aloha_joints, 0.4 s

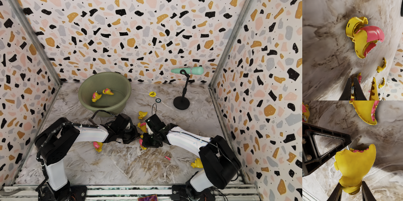R joints 38 84 47 -29 -14 36, 225 -78 60, 17 42 -89, 13 -91 -40, 30. L joints -43 108 53 5 17 -67, 290 -37 28, 26 -65 -72, 20 -69 70, 4. Camera -161 -72 876, 65 -4 -76, -2 -100 3
[-0.752, 1.879, 0.933, 0.094, 0.305, -1.176, 0.04, 0.669, 1.469, 0.821, -0.514, -0.238, 0.627, 0.33]

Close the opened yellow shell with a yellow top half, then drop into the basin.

[-0.752, 1.879, 0.933, 0.093, 0.305, -1.176, 0.00, 0.664, 1.471, 0.803, -0.511, -0.239, 0.627, 0.00]
